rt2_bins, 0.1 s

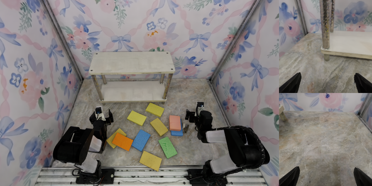R 378 -312 72, 90 -10 -42, -8 -100 6, 92. L 348 314 101, 96 21 -18, 20 -98 -3, 92. Camera -113 69 872, 63 0 -78, 0 -100 0

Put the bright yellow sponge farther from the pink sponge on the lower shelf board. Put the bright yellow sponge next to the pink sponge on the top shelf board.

0 129 140 130 128 129 145 0 127 121 124 128 135 111 0
